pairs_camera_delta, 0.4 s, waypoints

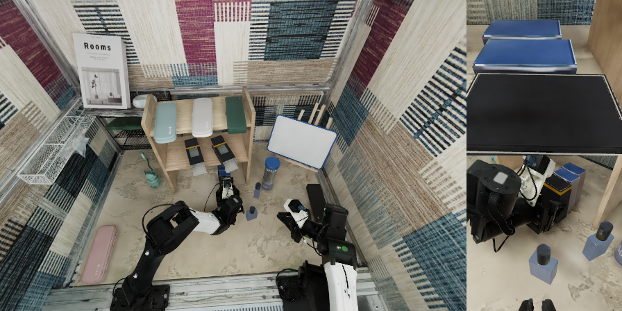R 173 220 715, -70 -18 69, 63 -60 49, 7. L -29 158 965, -6 -57 82, 100 -5 5, 61. Camera 900, 0 -64 -77

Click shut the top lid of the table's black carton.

R: position x=+0 y=+1 z=+0 rotation rx=-0.4 ry=+0.1 rz=+0.3 grip=+40 | L: position x=+0 y=+0 z=-1 rotation rx=-0.3 ry=+0.1 rz=-0.2 grip=+14
